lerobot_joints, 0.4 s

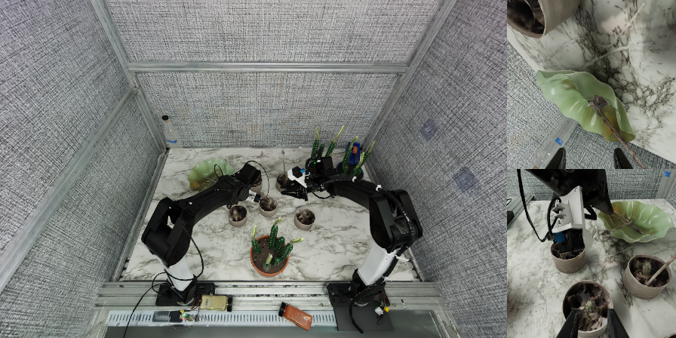R joints 15 104 65 -13 -65 -49, 352 -59 158, 3 94 -35, 100 -3 0, 24. L joints -35 98 70 -37 -37 78, 377 169 133, 61 31 -73, -79 34 -51, 39. Camera -134 70 876, 64 0 -77, 0 -100 1
{"right_j1.pos": 14.5, "right_j2.pos": 103.9, "right_j3.pos": 65.3, "right_j4.pos": -13.4, "right_j5.pos": -64.8, "right_j6.pos": -49.0, "right_grip.pos": 25, "left_j1.pos": -34.9, "left_j2.pos": 98.4, "left_j3.pos": 70.1, "left_j4.pos": -37.1, "left_j5.pos": -37.0, "left_j6.pos": 78.4, "left_grip.pos": 42}

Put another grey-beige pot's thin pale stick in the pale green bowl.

{"right_j1.pos": 14.5, "right_j2.pos": 103.9, "right_j3.pos": 65.3, "right_j4.pos": -13.4, "right_j5.pos": -64.7, "right_j6.pos": -49.0, "right_grip.pos": 26, "left_j1.pos": -33.7, "left_j2.pos": 100.7, "left_j3.pos": 86.0, "left_j4.pos": -50.1, "left_j5.pos": -24.0, "left_j6.pos": 57.0, "left_grip.pos": 42}
